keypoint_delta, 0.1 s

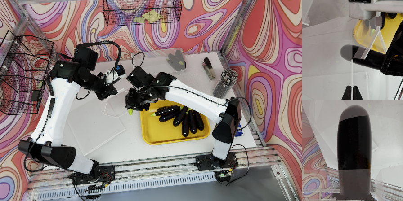R -112 643 344, -59 81 2, 80 58 -16, 24. L -174 584 386, 42 87 24, 51 -1 -86, 1. Camera 865, -2 86 50, 100 3 0

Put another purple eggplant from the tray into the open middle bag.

R493485513492487504470479511 L500500500498500504502500496
